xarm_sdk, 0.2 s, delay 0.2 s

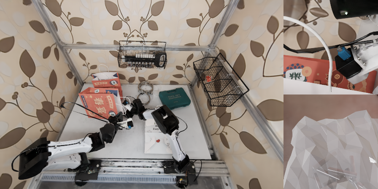R 406 84 32, 36 79 -51, 91 -42 -1, 77. L 274 82 207, 96 -25 -15, -21 -23 -95, 3. Camera -118 -60 891, 63 0 -77, 1 -100 0
right.set_servo_cartesian([405.9, 83.8, 32.2, -178.3, -59.6, 63.6])
right.set_gripper_position(704)
left.set_servo_cartesian([273.7, 81.6, 206.9, -99.0, -15.6, -101.9])
left.set_gripper_position(29)

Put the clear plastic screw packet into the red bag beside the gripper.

right.set_servo_cartesian([406.6, 82.6, 36.7, -177.2, -59.7, 62.5])
right.set_gripper_position(649)
left.set_servo_cartesian([273.8, 81.6, 207.2, -98.9, -15.6, -101.9])
left.set_gripper_position(4)
